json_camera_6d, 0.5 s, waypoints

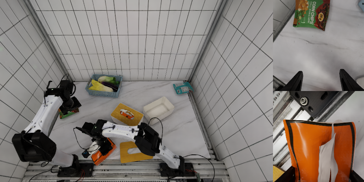R -214 359 778, -16 77 62, -70 -53 48, 79. L -418 117 817, -21 42 88, 77 -49 42, 60. Camera 885, 0 -65 -76
{"right": {"position": [-0.214, 0.359, 0.778], "rotation": [-0.696, 0.360, -0.622, -0.701, -0.528, 0.479], "gripper": 0.079}, "left": {"position": [-0.418, 0.117, 0.817], "rotation": [-0.606, -0.764, 0.222, 0.766, -0.486, 0.420], "gripper": 0.060}}

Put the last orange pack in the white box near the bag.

{"right": {"position": [-0.167, 0.282, 0.741], "rotation": [-0.950, 0.073, -0.303, -0.265, -0.700, 0.663], "gripper": 0.074}, "left": {"position": [-0.418, 0.117, 0.817], "rotation": [-0.608, -0.763, 0.222, 0.765, -0.487, 0.421], "gripper": 0.060}}
